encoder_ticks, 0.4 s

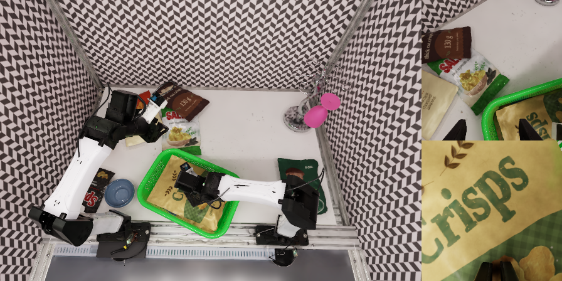R joints 73 95 66 -43 11 34, 141 31 99, 28 24 -93, 61 -80 -2, 6. L joints -20 75 87 -61 15 15, 303 153 312, 52 -46 -72, -65 -76 1, 49. Camera -140 -19 1000, 49 0 -87, 2 -100 1
2875,3126,2803,1564,2178,2430,6,1820,2901,3040,1359,2213,2219,49

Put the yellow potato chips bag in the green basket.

2878,3167,2755,1656,2207,2449,5,1817,2900,3038,1365,2207,2221,50
